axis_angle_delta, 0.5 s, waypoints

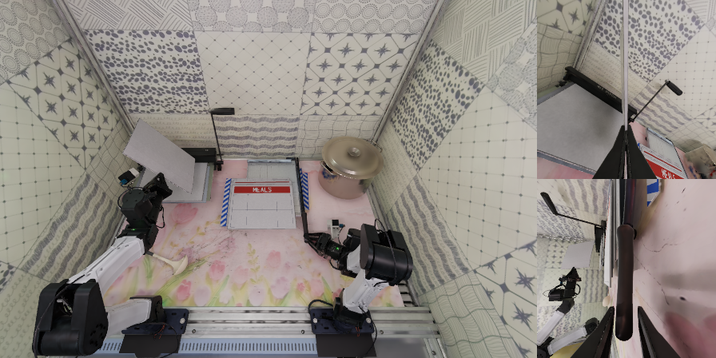R 274 -220 42, 55 79 -27, -1 -32 -95, 32. L 404 324 262, 99 9 -5, 10 -81 58, 2. Camera -121 -52 888, 64 -1 -77, 0 -100 1

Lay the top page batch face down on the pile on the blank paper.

right position: 0.0 0.0 0.0; rotation: 0.81 0.17 0.56 0.1; gripper: 3.1
left position: 2.2 2.8 -5.0; rotation: -1.00 -0.01 0.01 40.3; gripper: 0.1
